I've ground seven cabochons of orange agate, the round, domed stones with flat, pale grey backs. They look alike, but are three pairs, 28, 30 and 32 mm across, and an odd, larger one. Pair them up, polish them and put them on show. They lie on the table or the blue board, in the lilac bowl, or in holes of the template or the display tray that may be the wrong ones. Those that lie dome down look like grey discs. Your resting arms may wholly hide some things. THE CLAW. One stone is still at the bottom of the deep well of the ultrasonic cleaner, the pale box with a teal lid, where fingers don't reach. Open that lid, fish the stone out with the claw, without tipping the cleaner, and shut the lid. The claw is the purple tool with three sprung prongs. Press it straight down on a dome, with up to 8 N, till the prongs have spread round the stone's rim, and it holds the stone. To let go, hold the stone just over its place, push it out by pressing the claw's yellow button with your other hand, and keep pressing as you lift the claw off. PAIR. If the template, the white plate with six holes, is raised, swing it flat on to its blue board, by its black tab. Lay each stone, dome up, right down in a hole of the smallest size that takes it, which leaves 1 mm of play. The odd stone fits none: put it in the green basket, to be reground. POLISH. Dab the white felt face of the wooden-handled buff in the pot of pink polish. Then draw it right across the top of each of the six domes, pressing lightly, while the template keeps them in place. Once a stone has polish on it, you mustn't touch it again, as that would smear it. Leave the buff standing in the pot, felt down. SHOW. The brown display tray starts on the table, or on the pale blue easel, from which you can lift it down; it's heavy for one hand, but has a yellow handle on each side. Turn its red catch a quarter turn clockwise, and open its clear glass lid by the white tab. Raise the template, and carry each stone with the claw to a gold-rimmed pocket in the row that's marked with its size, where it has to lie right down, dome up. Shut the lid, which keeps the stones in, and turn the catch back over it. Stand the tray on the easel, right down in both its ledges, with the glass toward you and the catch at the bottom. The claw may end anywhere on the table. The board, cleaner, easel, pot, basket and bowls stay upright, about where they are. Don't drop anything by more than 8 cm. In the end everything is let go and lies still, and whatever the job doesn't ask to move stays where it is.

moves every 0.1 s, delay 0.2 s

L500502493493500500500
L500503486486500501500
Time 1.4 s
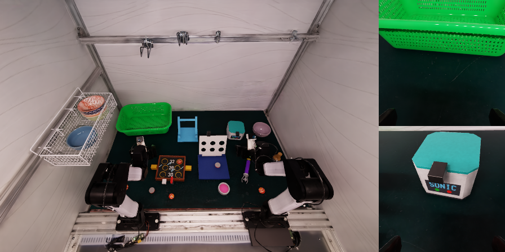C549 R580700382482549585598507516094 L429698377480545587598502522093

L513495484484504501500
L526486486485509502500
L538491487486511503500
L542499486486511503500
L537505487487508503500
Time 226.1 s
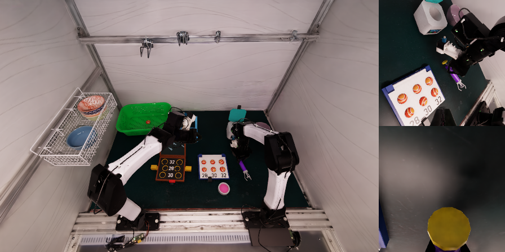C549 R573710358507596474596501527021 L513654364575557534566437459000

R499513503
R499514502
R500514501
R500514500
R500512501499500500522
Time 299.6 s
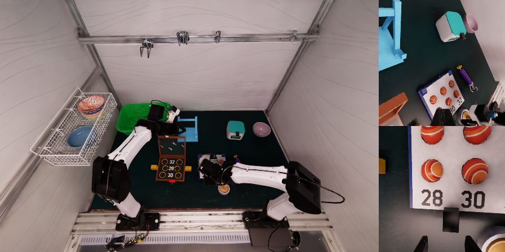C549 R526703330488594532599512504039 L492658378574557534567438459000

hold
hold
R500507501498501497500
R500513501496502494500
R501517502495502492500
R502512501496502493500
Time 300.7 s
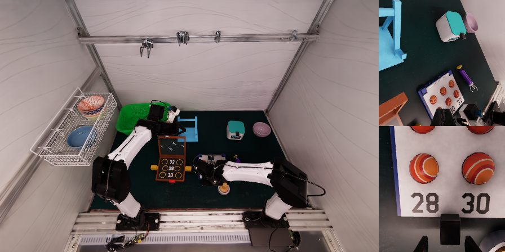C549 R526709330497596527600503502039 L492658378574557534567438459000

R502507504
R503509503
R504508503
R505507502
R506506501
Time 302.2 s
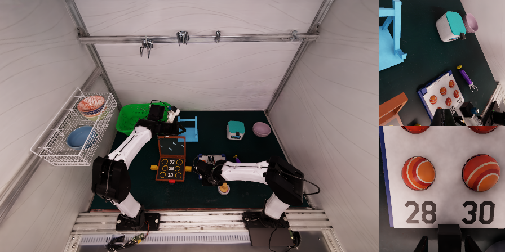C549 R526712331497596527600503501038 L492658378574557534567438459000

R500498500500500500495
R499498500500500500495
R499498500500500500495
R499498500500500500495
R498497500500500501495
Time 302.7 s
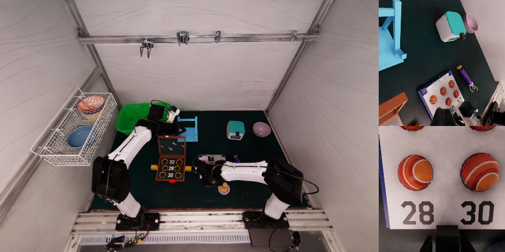C549 R527713331498596526600501501029 L492658378574557534567438459000

R498498501500500501495
R498498501500500501495
R498498500500500501495
R499499500500500501495
R498499500500500501495
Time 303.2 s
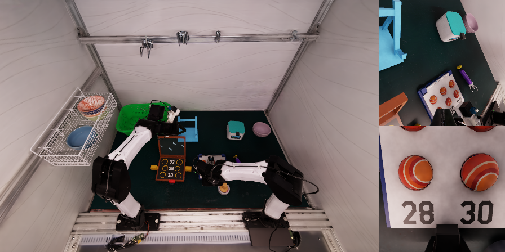C549 R527713331499597526600501501021 L492658378574557534567438459000

R498499500500500501495
R498499500500500501495
R504490499500500498508
R510482497500500495500
R511469501502499495500
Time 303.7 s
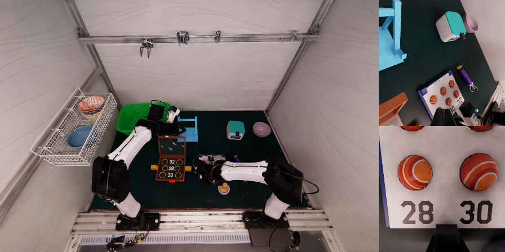C549 R527713331499597526600501501020 L492658378574557534567438459000

R513459505503499495500
R512452511505499496500
R510450516506498496500
R509452522507498496500
R507454528508497497500
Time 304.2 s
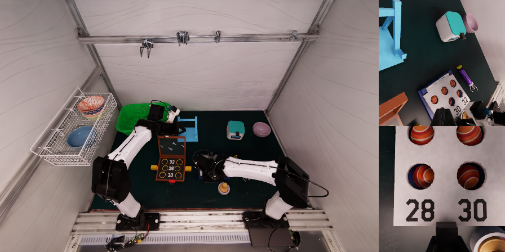C549 R527701333499596527600500502020 L492658378574557534567438459000

R506456534510497498500
R504457539511497498500
R504461545511498498500
R502464549512498498500
R501473549511497497500
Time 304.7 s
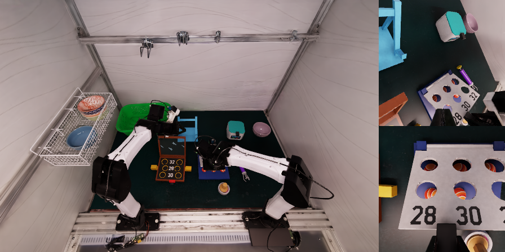C549 R526683345497594533600502502021 L492658378574557534567438459000

R500480549510497497500
R500486539509498497500
R499490542509498498500
R498492545509498498500
R498494542509499498500
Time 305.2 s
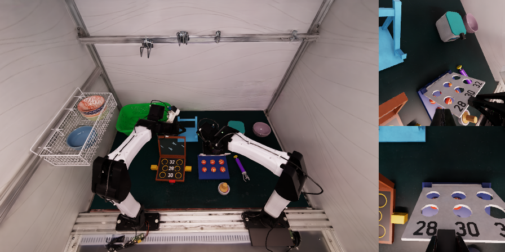C549 R526675358496592540600503503021 L492658378574557534567438459000

R498497546509499499500
R497501545509499499500
R497502543508499499500
R497505540508500498500
R497507534506499498500
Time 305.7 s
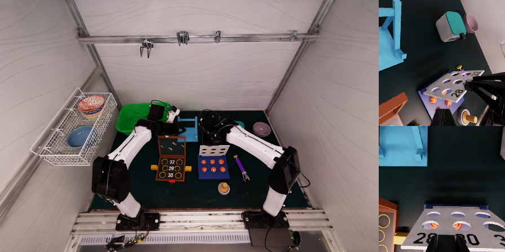C549 R526672373496589546600504503021 L492658378574557534567438459000

R497508531506499498500
R497508527505499499500
R498509523504500499500
R498510520503500499500
R498510519503500498500
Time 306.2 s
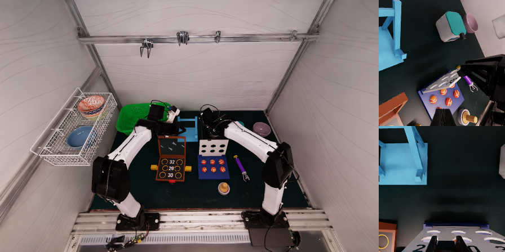C549 R526672381496587550600503502021 L492658378574557534567438459000

R499511518503500498500
R499510515
R499511514
R500512513
R500512512501500498500
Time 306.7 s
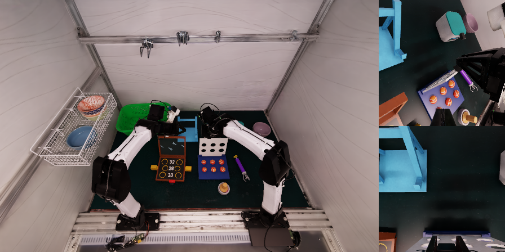C549 R526673385496586551600503502021 L492658378574557534567438459000

R501511510
R500511508500500498518
R501510506500500498518
R500509506500500498511
R500506505
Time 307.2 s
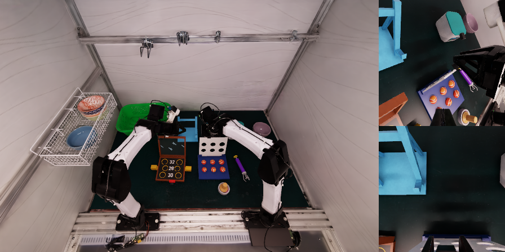C549 R526675387497586551600503502037 L492658378574557534567438459000

R499505504
R499502504
R500500503
hold
hold
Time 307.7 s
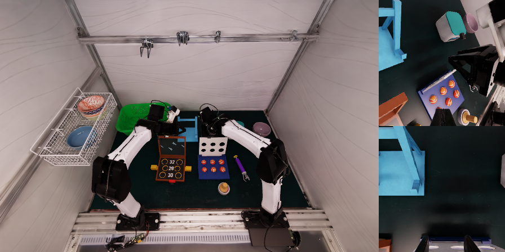C549 R526676388498586551600501502037 L492658378574557534567438459000

hold
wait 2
R499489495
R498478490
R502466480499500500500
R508459472498500500500
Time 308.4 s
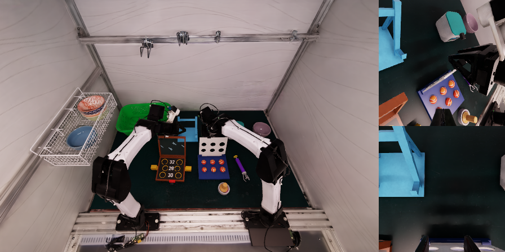C549 R526675388498585552600501502037 L492658378574557534567438459000

R516472459495499499500
R523480453494498500500
R527490449494498500500
R522498458494498500500
R519504461493498501500
